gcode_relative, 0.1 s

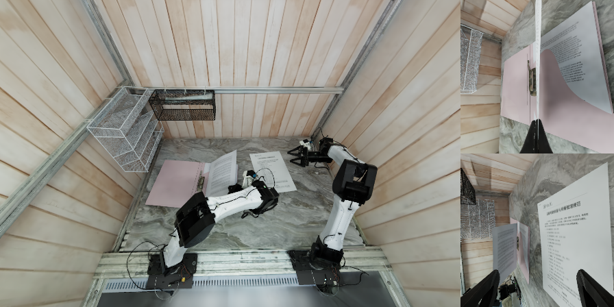R 480 -302 115, 34 84 -43, -1 -45 -89, 84. L 276 53 149, 67 52 -53, -7 -66 -74, 0. Camera -50 62 802, 63 -1 -77, -2 -100 0

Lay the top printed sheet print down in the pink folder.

T1 G91 G1 X1.8 Y-3.5 Z-4.9 A0.5 B-0.3 C0.4 S90.5
T2 G91 G1 X-0.1 Y-0.2 Z-1.8 A0.0 B0.2 C0.1 S0.0
